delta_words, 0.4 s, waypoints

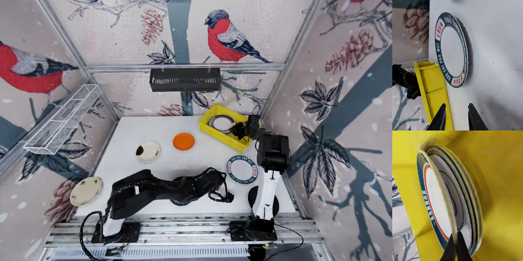R 235 737 622, -52 59 61, 36 80 -47, 4. L 139 725 289, 68 51 52, -40 86 -31, 28. Camera 795, -1 77 64, 100 1 0

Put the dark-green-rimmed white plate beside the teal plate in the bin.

R tipaway 0 close 4 L right 21 down 9 near 4 cw 2 tipleft 1 open 1
